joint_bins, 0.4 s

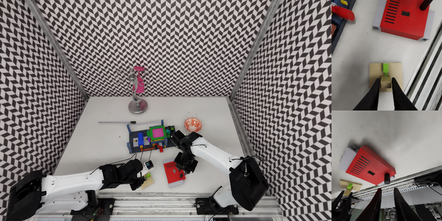R joints 38 83 56 -69 -14 67, 143 -142 82, -23 13 -96, -51 -86 1, 27. L joints -64 68 29 -21 -3 -3, 127 63 40, 25 -43 -87, -87 -50 0, 24. Camera -107 -60 880, 63 0 -77, 0 -100 -1

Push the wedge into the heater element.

128 128 128 128 128 128 79 128 127 128 128 128 128 51
